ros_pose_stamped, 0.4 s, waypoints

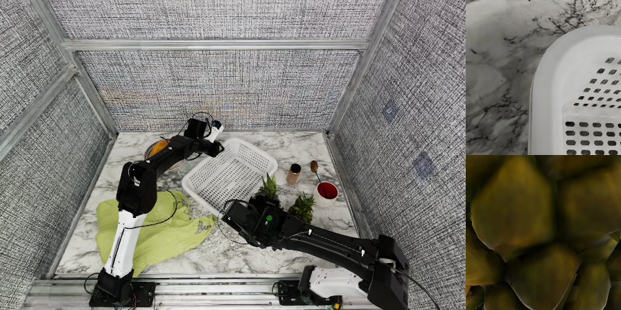R 246 -177 209, 86 -33 -39, 37 93 3, 23. L 553 -3 99, 46 -58 -67, -63 -75 22, 18. Camera -125 -58 868, 64 0 -77, -1 -100 0
right_pose: {position: {x: 0.2463, y: -0.1771, z: 0.2090}, orientation: {x: 0.164, y: 0.818, z: -0.090, w: 0.544}}
right_gripper: {position: 0.0232}
left_pose: {position: {x: 0.5532, y: -0.0027, z: 0.0991}, orientation: {x: 0.871, y: -0.272, z: 0.337, w: 0.230}}
left_gripper: {position: 0.0183}

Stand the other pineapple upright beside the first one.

right_pose: {position: {x: 0.2488, y: -0.1798, z: 0.1831}, orientation: {x: 0.184, y: 0.792, z: -0.081, w: 0.576}}
right_gripper: {position: 0.0000}
left_pose: {position: {x: 0.5535, y: -0.0027, z: 0.0991}, orientation: {x: 0.871, y: -0.272, z: 0.338, w: 0.230}}
left_gripper: {position: 0.0146}
